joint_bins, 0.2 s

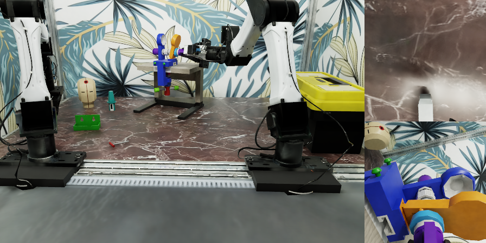R joints 16 113 69 45 -51 -78, 469 -39 242, 39 92 0, 20 -9 97, 24. L joints 23 103 66 -46 1 11, 313 433 48, 11 3 -99, 19 -98 -1, 38. Camera -658 -73 354, 95 4 -32, 4 -100 0

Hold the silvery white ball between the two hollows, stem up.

128 128 128 128 128 128 0 128 129 125 134 128 129 106
